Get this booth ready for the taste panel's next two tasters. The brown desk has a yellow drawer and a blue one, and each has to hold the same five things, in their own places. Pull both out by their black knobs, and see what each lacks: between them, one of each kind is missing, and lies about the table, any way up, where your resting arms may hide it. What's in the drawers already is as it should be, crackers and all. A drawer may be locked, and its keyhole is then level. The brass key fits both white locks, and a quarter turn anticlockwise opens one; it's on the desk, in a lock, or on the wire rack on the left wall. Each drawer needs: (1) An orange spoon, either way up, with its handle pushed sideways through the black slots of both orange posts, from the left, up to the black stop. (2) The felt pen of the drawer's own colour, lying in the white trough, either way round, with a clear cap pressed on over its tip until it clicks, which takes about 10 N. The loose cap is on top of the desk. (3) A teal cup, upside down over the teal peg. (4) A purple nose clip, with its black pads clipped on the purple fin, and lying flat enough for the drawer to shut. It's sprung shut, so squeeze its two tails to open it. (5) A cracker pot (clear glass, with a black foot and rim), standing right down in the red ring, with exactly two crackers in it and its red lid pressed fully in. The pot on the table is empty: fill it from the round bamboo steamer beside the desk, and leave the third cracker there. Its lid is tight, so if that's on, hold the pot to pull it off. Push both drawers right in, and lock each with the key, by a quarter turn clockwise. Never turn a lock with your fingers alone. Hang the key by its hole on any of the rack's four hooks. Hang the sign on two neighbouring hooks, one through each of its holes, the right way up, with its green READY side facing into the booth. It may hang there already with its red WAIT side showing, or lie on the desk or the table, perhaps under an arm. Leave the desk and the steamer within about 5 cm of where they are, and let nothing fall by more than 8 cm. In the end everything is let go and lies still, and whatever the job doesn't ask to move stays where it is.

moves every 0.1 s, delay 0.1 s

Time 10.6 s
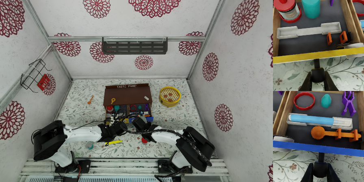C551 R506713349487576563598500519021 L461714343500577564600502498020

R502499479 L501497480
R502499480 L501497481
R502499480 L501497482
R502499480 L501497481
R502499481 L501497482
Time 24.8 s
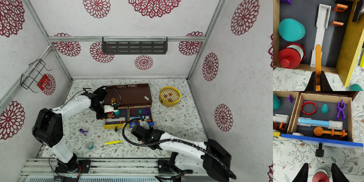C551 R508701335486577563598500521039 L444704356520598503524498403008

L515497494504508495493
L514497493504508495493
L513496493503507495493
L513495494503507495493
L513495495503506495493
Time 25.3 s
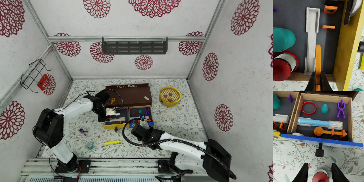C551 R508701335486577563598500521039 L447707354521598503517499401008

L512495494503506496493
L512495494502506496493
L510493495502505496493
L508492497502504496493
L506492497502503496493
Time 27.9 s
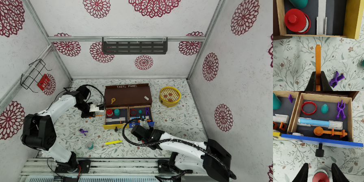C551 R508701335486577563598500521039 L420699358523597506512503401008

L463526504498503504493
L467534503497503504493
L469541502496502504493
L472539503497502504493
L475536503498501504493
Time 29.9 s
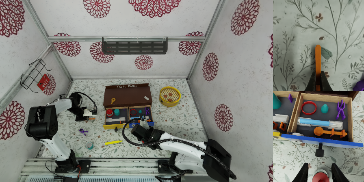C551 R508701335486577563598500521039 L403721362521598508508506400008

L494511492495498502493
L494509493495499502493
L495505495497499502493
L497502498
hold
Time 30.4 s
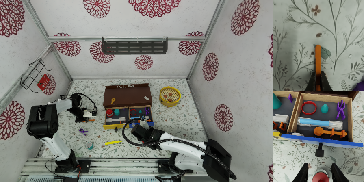C551 R508701335486577563598500521039 L402724361519598504509503400008

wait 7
L499500499499500501514
L500500499499500500513
L500500499499500500510
L502500499
L502500499
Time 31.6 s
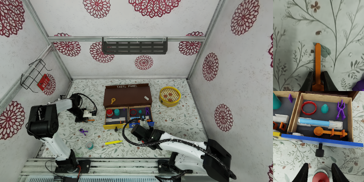C551 R508701335486577563598500521039 L401724361517598504509502400019

L502500500
L501488501
L500477501
L496467502502500499513
L493461504503500499513
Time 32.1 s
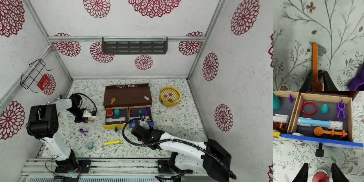C551 R508701335486577563598500521039 L401722359518598500509499400022

L495467503504500499507
L498475503505501499500
L501485502504502499500
L502488504504502499500
L502488506505502499500
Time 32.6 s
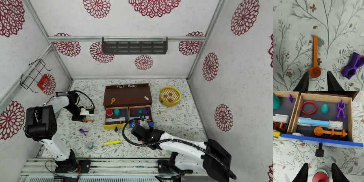C551 R508701335486577563598500521039 L399716359518598499511497401032

L501488507506502499500
L501489507506502499500
L501491507505501499500
L502495505503500499500
L502499503
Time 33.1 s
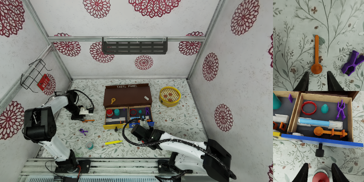C551 R508701335486577563598500521039 L399713360517598502509501400032

L502500501
L501500501
hold
hold
hold
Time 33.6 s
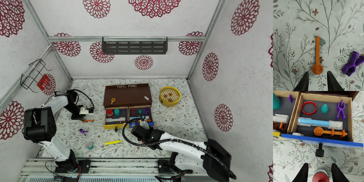C551 R508701335486577563598500521039 L399713360518598503509501400032

hold
hold
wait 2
L502509500
L503516500
L505522499
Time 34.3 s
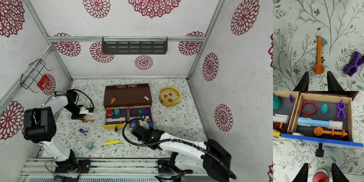C551 R508701335486577563598500521039 L399713361518598505509503400032

L504521498498501500500
L504521498
L504521498497501500500
L505523496496501499500
L505521495495501499500
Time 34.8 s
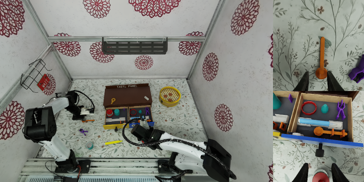C551 R508701335486577563598500521039 L399716362518598507510506401032

L505520495496501499500
L505520494496501500500
L505521493496501500500
L505519494495501500500
L504516494495500500500
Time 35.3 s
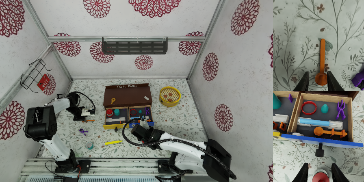C551 R508701335486577563598500521039 L400719362518598508509506401032

L503514494495500500500
L503513494496500500500
L503512494495501500500
L503513493495501500500
L503511493496501500500
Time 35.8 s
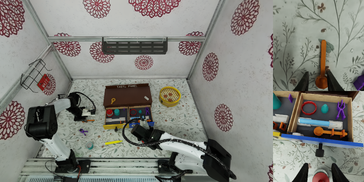C551 R508701335486577563598500521039 L400721362518598507509505401032

L501506495
L500502498
hold
hold
L499500500499500500468
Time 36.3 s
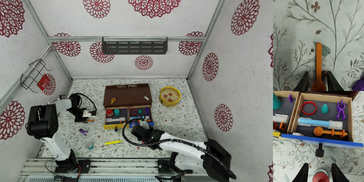C551 R508701335486577563598500521039 L401723361519598504509502400032

L499500500499500500468
L499500500500500500488
L499500500500500500493
L499500500500500500493
L499500500500500500493
L500485500
L501469500
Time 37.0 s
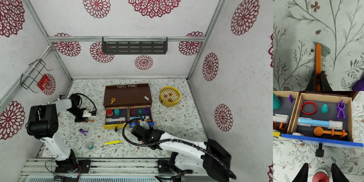C551 R508701335486577563598500521039 L401723361519598503509502400007

L512451498
L524436497
L540434492502500498493
L548439487500498497493
L548459484498497497493
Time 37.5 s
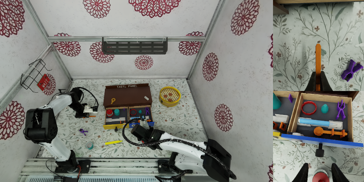C551 R508701335486577563598500521039 L409707361519598505506503400008

L547473484498496496493
L545482486499495496493
L531484492501495496493
L532487495502495496493
L535490496503495496493
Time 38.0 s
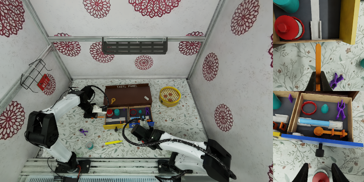C551 R508701335486577563598500521039 L426701356520598500505499400008

L542492496504496495493
L544496496504497495493
L537500498504496495493
L530503499503495495493
L522504501503496496493
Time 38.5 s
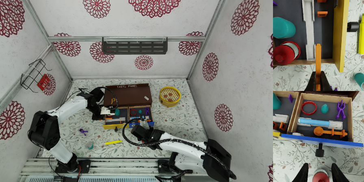C551 R508701335486577563598500521039 L440701353521598501506500400008

L519504502502497496493
L517505502502497496493
L515506501501498497493
L514506500501498497493
L513505501502499497493
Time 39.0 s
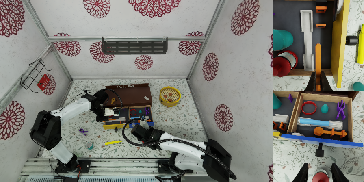C551 R508701335486577563598500521039 L446704352522597502509500400008

L512504500502499497493
L512504501502499497493
L511503501501499497493
L508502501501499497493
L506501501501499497493
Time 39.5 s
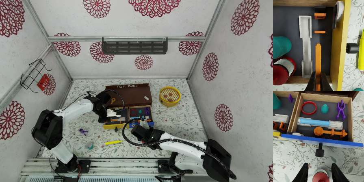C551 R508701335486577563598500521039 L449706352523597502510500400008

L505500501502500497493
L505499501
L505499501
L505498501
L504498500
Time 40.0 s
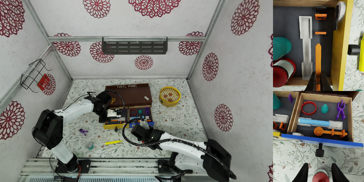C551 R508701335486577563598500521039 L450707352524597503510500400008

L503497500
L502497501
L501496501
L500496501
L500496500
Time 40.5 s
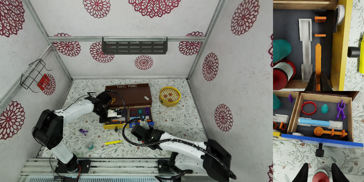C551 R508701335486577563598500521039 L451707352525597503510501400008

L500496500
L500497500
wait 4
L498505498499499501493
L497509497
L498512497
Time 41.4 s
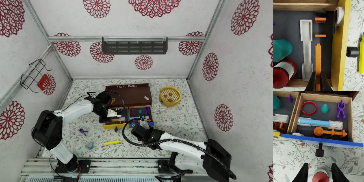C551 R508701335486577563598500521039 L450707352526597504510501401008

L499512499
L500511502
L501511503
L500512503
L500513503
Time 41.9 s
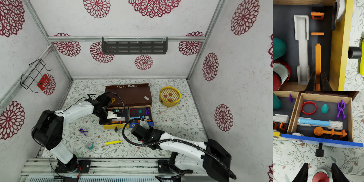C551 R508701335486577563598500521039 L450710350525597503510500401008

L500514503
L500512502
L499511502
L499510501
L498510500
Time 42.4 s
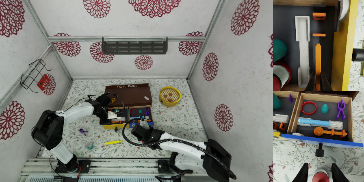C551 R508701335486577563598500521039 L450711351526596505510502401008

L498510500
L498510500
L498509500
L498506500
L499503500
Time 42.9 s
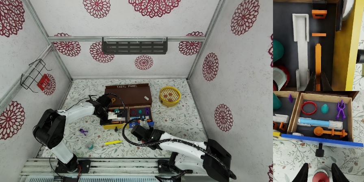C551 R508701335486577563598500521039 L450713351526597504510501401008

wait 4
L501501500
L504502500500501501493
L507501501
L509500501
L510497504
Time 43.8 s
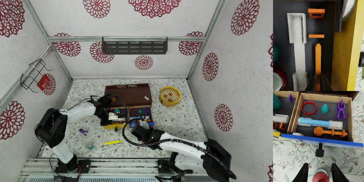C551 R508701335486577563598500521039 L451715350525597502509499400008

L511495506
L509494507
L507493508503500499493
L505493508
L505493508
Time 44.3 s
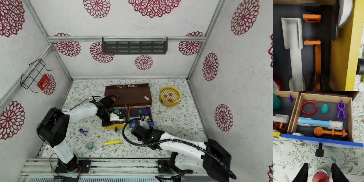C551 R508701335486577563598500521039 L453716349524597501509499400008

L504493508
L504493507
L504494506
L503496504
L503497502
L503498502
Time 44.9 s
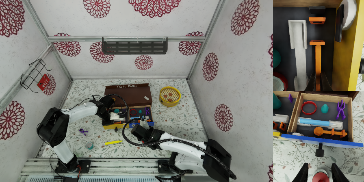C551 R508701335486577563598500521039 L453714351524597503509500400008

L503498501
L503498501
L503498501
L503498501
L503498501
L503498501
L503498501
hold
L499501498
L499501498
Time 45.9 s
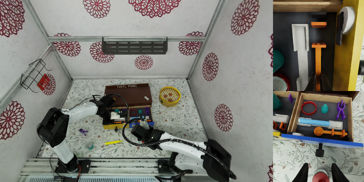C551 R508701335486577563598500521039 L454714352525597504509502400008

L499501498
L499501498
L499501498
L499501498
L499501498
L499501498
L499501499
L505500499
L510499500499499499493
L510499500
L513499501
L513498502
L511498502
L510498502
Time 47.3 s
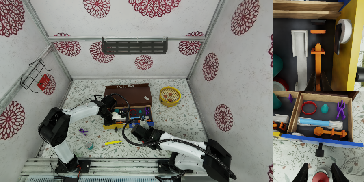C551 R508701335486577563598500521039 L457714351526597503510501401008

L510498502
L511498502
L512498502
L512498502
L510498502
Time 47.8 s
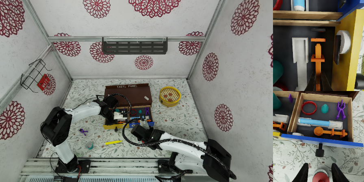C551 R508701335486577563598500521039 L460714351526596503511500401008

L507498502
L505498502
L505498502
L504498502
L504498502
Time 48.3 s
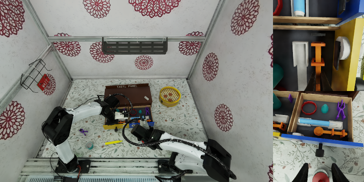C551 R508701335486577563598500521039 L461714351526596503511500401008

L503498502
L501498501
L500498501
hold
L500498501
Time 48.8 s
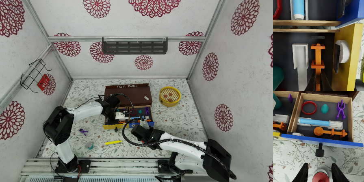C551 R508701335486577563598500521039 L462714352526597503510500400008

hold
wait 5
L502499501
L504499501
L506499502
L508499502
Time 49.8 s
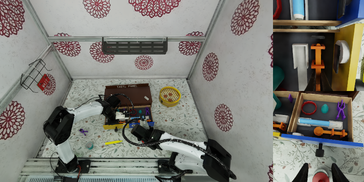C551 R508701335486577563598500521039 L462714352524597503510500400008

L508499502
L508499502
L508499502501501497493
L508499502501501497493
L507499502501501497493
L506499502501501497493
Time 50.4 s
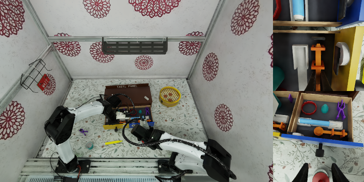C551 R508701335486577563598500521039 L463714352523597502510500401008

L505499502
L505499502
L504499501
L503499501
L502499501
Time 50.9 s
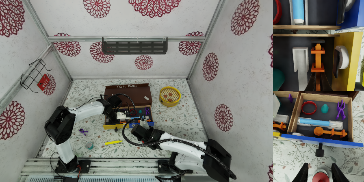C551 R508701335486577563598500521039 L464714352524597503509500400008

L502499501
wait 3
L501499501500500499514
L501499501500500499511
L500500501500500500508
L497502498
L497502499
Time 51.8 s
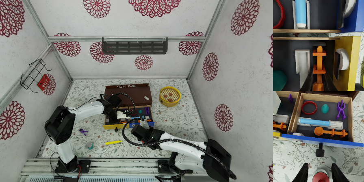C551 R508701335486577563598500521039 L465713352527596503509500400018

L497502499
L495486498
L494470498
L487462497501492501500
L478460493502484502500
L465475485499476506500
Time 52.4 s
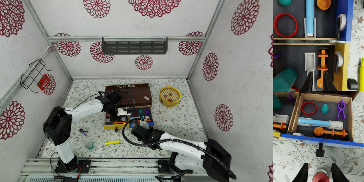C551 R508701335486577563598500521039 L468704355532594507511504401018

L460491483496471508500
L455506482494468510500
L453510484494467511500
L454508487496466511500
L455505490498466510500
